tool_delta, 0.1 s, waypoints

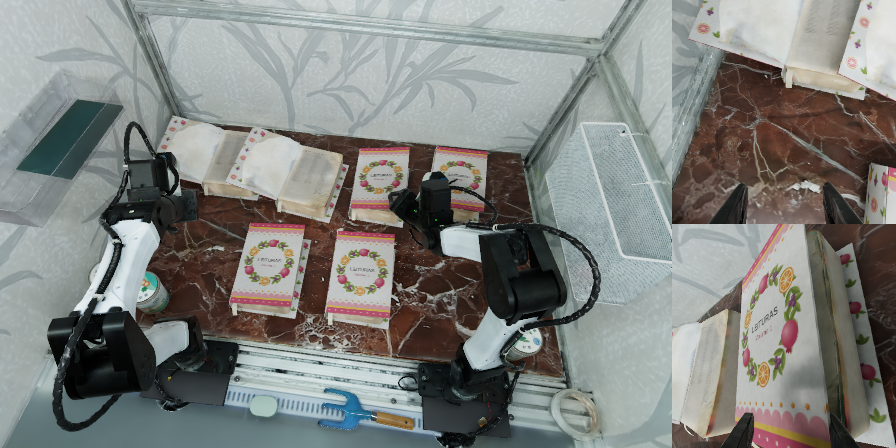R 183 821 596, -33 54 77, 73 67 -16, 44. L -342 735 517, -8 76 65, 99 0 13, 45. Camera 918, 2 84 54, 100 -2 0

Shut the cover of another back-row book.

R499499503519500512501 L500499500500500501499
